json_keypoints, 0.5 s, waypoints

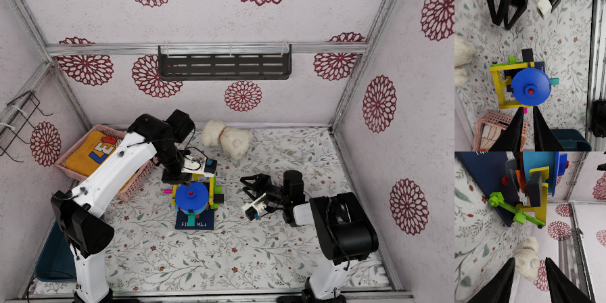R 368 -125 123, 50 83 -24, 13 20 97, 44. L 312 62 238, 5 -24 -97, -99 13 -9, 14. Camera -136 -55 900, 65 -1 -76, -2 -100 0
{"right": {"points": [307.4, -224.7, 151.8, 363.5, -131.3, 92.0, 372.2, -118.7, 154.6]}, "left": {"points": [305.9, 90.3, 354.2, 295.8, 64.1, 236.4, 329.1, 59.7, 239.3]}}

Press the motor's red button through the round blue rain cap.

{"right": {"points": [307.2, -224.5, 151.9, 363.4, -131.3, 91.9, 372.0, -118.6, 154.8]}, "left": {"points": [276.0, 126.1, 367.9, 242.9, 102.7, 248.1, 321.7, 92.2, 254.9]}}
